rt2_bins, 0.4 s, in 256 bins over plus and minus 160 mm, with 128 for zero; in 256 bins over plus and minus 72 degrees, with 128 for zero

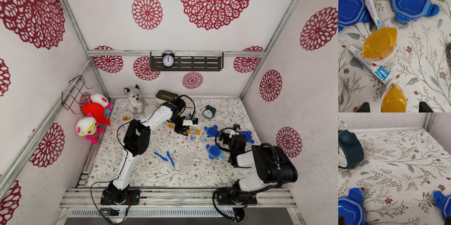R 355 -349 93, 92 -21 -33, -20 -98 4, 93. L 350 -64 115, -14 -56 -82, -97 22 2, 48. Camera -130 53 879, 64 0 -77, 0 -100 0

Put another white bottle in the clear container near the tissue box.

0 128 128 128 128 128 128 0 128 128 128 128 128 128 122
